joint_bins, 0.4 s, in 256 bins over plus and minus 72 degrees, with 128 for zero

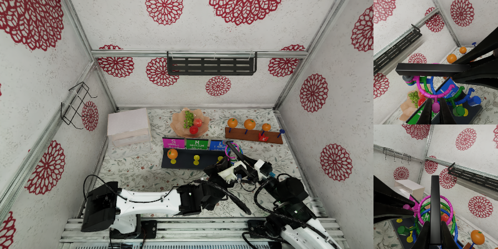R joints 29 20 17 10 -15 -13, 198 -143 297, 71 69 15, 64 -71 28, 14. L joints -81 83 55 19 -50 27, 191 -82 295, 86 -50 -10, -46 -69 -56, 10. Camera -115 75 894, 63 -1 -78, 0 -100 0

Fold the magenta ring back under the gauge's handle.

127 129 128 129 127 128 0 128 128 128 128 128 128 0
